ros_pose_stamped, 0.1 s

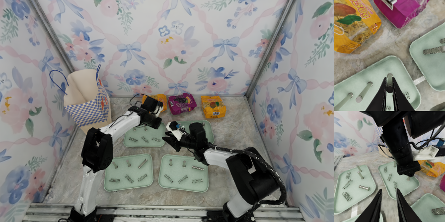R 346 -39 150, 45 85 -28, 88 -47 -2, 30. L 485 17 72, 41 -25 -88, -51 -86 1, 12. Camera -103 -56 878, 64 1 -76, -3 -100 -3
right_pose: {position: {x: 0.3455, y: -0.0389, z: 0.1498}, orientation: {x: -0.688, y: -0.406, z: -0.512, w: 0.316}}
right_gripper: {position: 0.0300}
left_pose: {position: {x: 0.4853, y: 0.0166, z: 0.0723}, orientation: {x: 0.934, y: -0.257, z: 0.238, w: 0.069}}
left_gripper: {position: 0.0116}

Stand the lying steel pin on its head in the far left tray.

right_pose: {position: {x: 0.3457, y: -0.0388, z: 0.1501}, orientation: {x: -0.688, y: -0.406, z: -0.512, w: 0.316}}
right_gripper: {position: 0.0309}
left_pose: {position: {x: 0.4855, y: 0.0167, z: 0.0675}, orientation: {x: 0.934, y: -0.255, z: 0.239, w: 0.069}}
left_gripper: {position: 0.0000}
